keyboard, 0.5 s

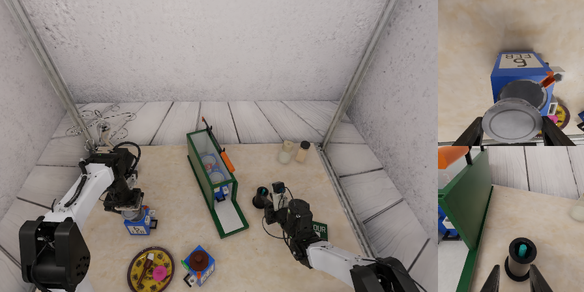R 192 738 454, -32 34 88, 94 -1 35, 32. L -290 732 395, 1 100 -3, 100 -1 -1, 59. Camera 863, 1 72 69, 100 -2 0

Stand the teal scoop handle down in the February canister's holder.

R> f3 k1 L> d1 f1 s1 x41
